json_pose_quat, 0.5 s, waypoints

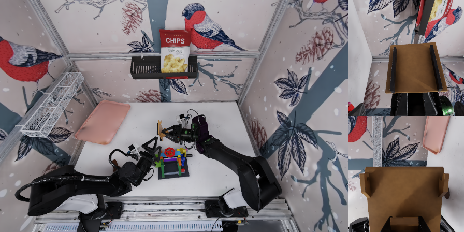R 293 -11 251, 22 96 -16, 5 -17 -98, 22. L 240 24 235, 87 -48 9, -6 8 99, 95. Camera -127 -58 881, 64 0 -77, -1 -100 -1
{"right": {"position": [0.293, -0.011, 0.251], "rotation": [0.641, -0.759, 0.051, -0.102], "gripper": 0.022}, "left": {"position": [0.240, 0.024, 0.235], "rotation": [0.645, 0.573, 0.355, 0.361], "gripper": 0.095}}

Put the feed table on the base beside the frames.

{"right": {"position": [0.292, -0.007, 0.251], "rotation": [0.654, -0.749, 0.041, -0.095], "gripper": 0.000}, "left": {"position": [0.244, 0.028, 0.244], "rotation": [0.654, 0.551, 0.370, 0.363]}}
